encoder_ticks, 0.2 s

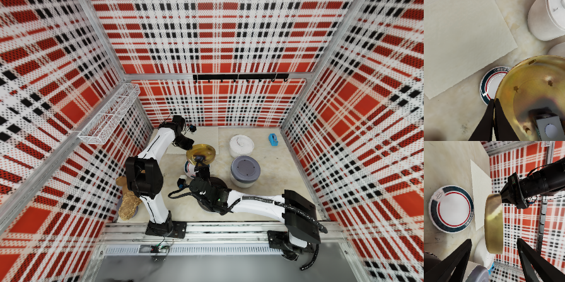R joints 76 111 76 8 50 -63, 257 156 199, 89 35 -30, 32 0 95, 73. L joints -3 106 95 -62 16 21, 410 238 162, 25 -29 -92, -46 -88 15, 4. Camera -49 62 796, 64 6 -77, 8 -100 -1
2909,3310,2915,2134,2620,1336,73,2017,3259,3127,1337,2234,2287,4

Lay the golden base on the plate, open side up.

2879,3261,2876,2075,2631,1448,74,2033,3262,3112,1365,2269,2289,0
